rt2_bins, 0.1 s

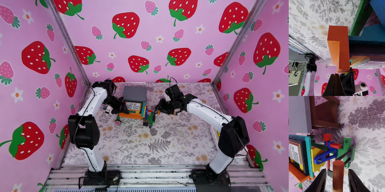R 360 -33 166, 32 52 -79, -10 -81 -57, 39. L 321 167 191, -11 -62 -77, 99 -14 -3, 0. Camera -122 61 885, 64 0 -77, -1 -100 -1

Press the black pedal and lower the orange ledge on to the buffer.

0 128 128 128 128 128 128 145 128 128 128 127 129 128 255
